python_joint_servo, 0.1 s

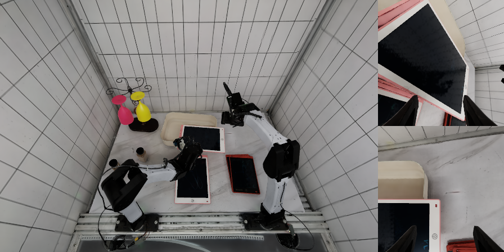R joints 17 114 108 -55 10 22, 481 -186 198, 51 -2 -86, -11 -99 -5, 71. L joints -48 95 45 19 -26 -77, 346 18 129, 83 -31 -46, 22 -57 79, 56. Camera -119 51 892, 63 0 -77, -1 -100 -1
right.servo_j([0.297, 1.984, 1.888, -0.957, 0.172, 0.386])
right.gripper.move(0.071)
left.servo_j([-0.844, 1.659, 0.786, 0.336, -0.450, -1.337])
left.gripper.move(0.056)

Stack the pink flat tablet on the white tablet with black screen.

right.servo_j([0.288, 1.980, 1.892, -0.958, 0.165, 0.365])
left.servo_j([-0.954, 1.750, 0.703, 0.631, -0.678, -1.557])
left.gripper.move(0.050)
